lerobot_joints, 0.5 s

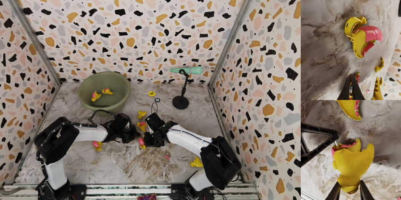R joints 38 83 49 -37 -10 37, 221 -95 65, 16 34 -93, 8 -94 -33, 30. L joints -43 108 53 6 17 -68, 289 -36 28, 26 -65 -71, 20 -68 70, 4. Camera -161 -72 876, 65 -4 -76, -2 -100 3
{"right_j1.pos": 38.1, "right_j2.pos": 83.1, "right_j3.pos": 49.3, "right_j4.pos": -36.7, "right_j5.pos": -10.4, "right_j6.pos": 36.6, "right_grip.pos": 33, "left_j1.pos": -43.1, "left_j2.pos": 107.6, "left_j3.pos": 53.1, "left_j4.pos": 5.8, "left_j5.pos": 17.5, "left_j6.pos": -67.8, "left_grip.pos": 4}

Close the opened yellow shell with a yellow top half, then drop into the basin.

{"right_j1.pos": 38.1, "right_j2.pos": 83.4, "right_j3.pos": 49.8, "right_j4.pos": -35.8, "right_j5.pos": -11.5, "right_j6.pos": 36.0, "right_grip.pos": 0, "left_j1.pos": -43.1, "left_j2.pos": 107.7, "left_j3.pos": 53.4, "left_j4.pos": 5.5, "left_j5.pos": 17.5, "left_j6.pos": -67.4, "left_grip.pos": 0}
